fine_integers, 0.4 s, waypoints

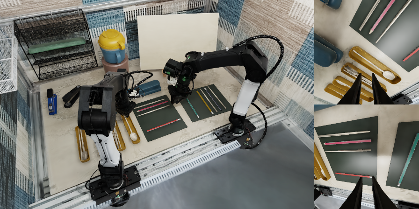R 232 -88 83, 10 19 -98, -7 -98 -20, 22. L 263 162 75, 9 -5 -99, -81 -58 -4, 22. Camera -382 294 851, 61 -28 -74, -42 -91 0
23179,-8830,8275,-29393,1146,-1348,2205,26327,16250,7489,27827,-14388,1638,2189

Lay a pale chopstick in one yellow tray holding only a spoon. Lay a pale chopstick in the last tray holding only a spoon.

23503,-25846,7732,-30868,1129,-2133,2238,28059,3572,7254,23200,-20595,1433,2236
